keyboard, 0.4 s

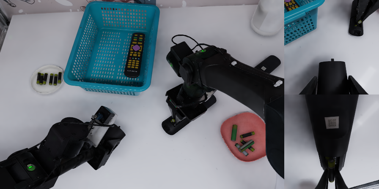R 81 680 287, -21 97 -13, 58 1 -81, 9. L -111 641 217, 49 68 54, 74 -1 -67, 48. Camera 724, -3 88 47, 100 3 0

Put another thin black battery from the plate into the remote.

R> w1 x9 L> x3
